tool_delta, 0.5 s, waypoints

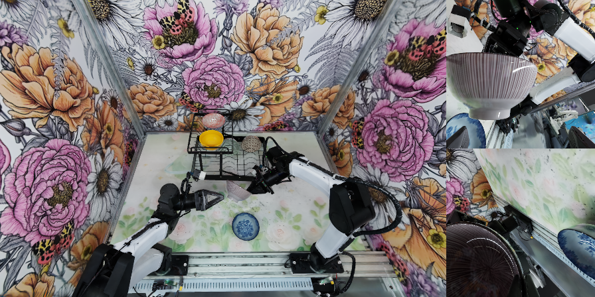R 108 722 369, -81 50 -30, 57 78 -25, 4. L -13 666 320, 99 0 15, 8 -86 -50, 83. Camera 892, 0 77 64, 100 0 0

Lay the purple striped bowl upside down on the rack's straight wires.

R486470492512493499496 L500500500500500500501
